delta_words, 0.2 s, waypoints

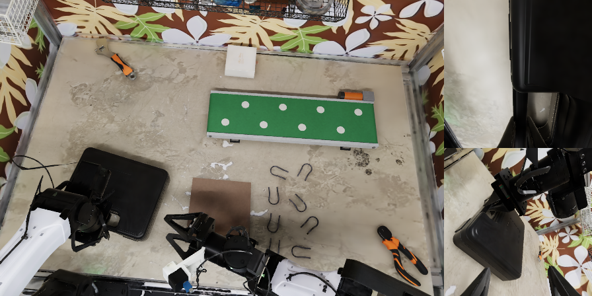R -99 736 102, -90 18 39, 5 -86 51, 62. L -290 829 125, -9 100 2, 30 0 96, 13. Camera 875, 1 93 37, 100 -1 0

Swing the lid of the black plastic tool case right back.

R right 0 tipaway 0 close 1 L left 2 up 4 near 3 tipnear 2 tipleft 1 close 3
